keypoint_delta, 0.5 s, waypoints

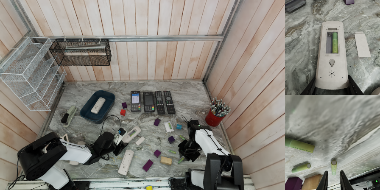R 213 861 275, -20 97 -14, 63 2 -78, 21. L -120 877 376, 56 63 54, 69 0 -72, 48. Camera 891, -1 77 64, 100 1 0

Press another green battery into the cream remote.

R501514500499500503505500497 L500500500495500505504500495
